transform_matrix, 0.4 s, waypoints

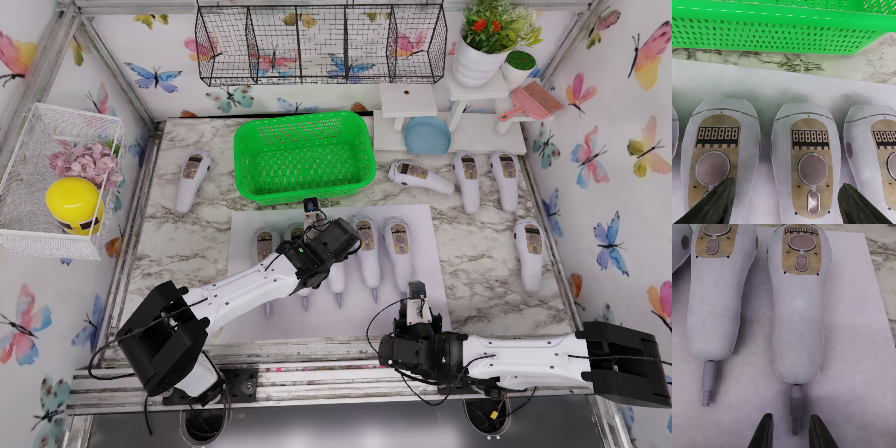R 156 -150 51, 79 4 -62, 8 -100 3, 22. L 305 51 107, 64 -5 -76, 7 -99 12, 70. Camera -39 40 894, 44 -3 -90, -3 -100 2
right matrix: 0.613 0.080 0.786 0.156 0.072 -0.996 0.045 -0.150 0.787 0.029 -0.616 0.051; gripper: 0.022
left matrix: 0.763 0.070 0.642 0.305 0.132 -0.990 -0.049 0.051 0.633 0.122 -0.765 0.107; gripper: 0.070

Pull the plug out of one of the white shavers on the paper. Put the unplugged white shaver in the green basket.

right matrix: 0.588 0.029 0.808 0.160 0.030 -0.999 0.014 -0.156 0.808 0.016 -0.589 0.059; gripper: 0.021
left matrix: 0.856 0.068 0.512 0.293 0.128 -0.988 -0.083 -0.007 0.501 0.137 -0.855 0.104
